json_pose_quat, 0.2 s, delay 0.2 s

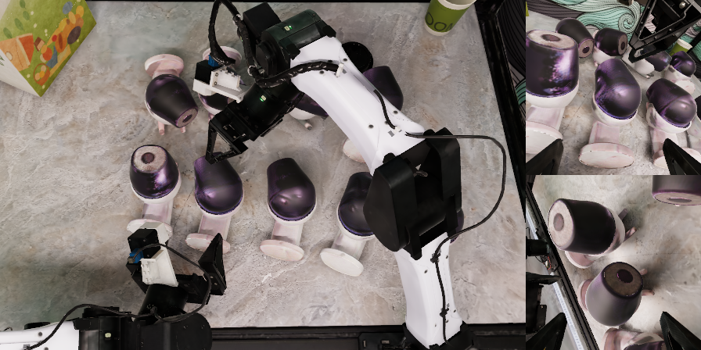R 320 16 141, -31 54 -78, 67 -45 -59, 90. L 169 72 118, 91 -25 -33, -13 -93 35, 93. Camera -1 -21 828, 37 -3 -93, -1 -100 2
{"right": {"position": [0.320, 0.016, 0.141], "rotation": [0.332, -0.852, -0.404, 0.027], "gripper": 0.090}, "left": {"position": [0.169, 0.072, 0.118], "rotation": [0.183, 0.816, 0.043, 0.547], "gripper": 0.093}}

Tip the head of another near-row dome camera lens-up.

{"right": {"position": [0.329, 0.020, 0.126], "rotation": [0.350, -0.882, -0.292, 0.118], "gripper": 0.089}, "left": {"position": [0.163, 0.071, 0.100], "rotation": [0.175, 0.836, -0.002, 0.520], "gripper": 0.094}}
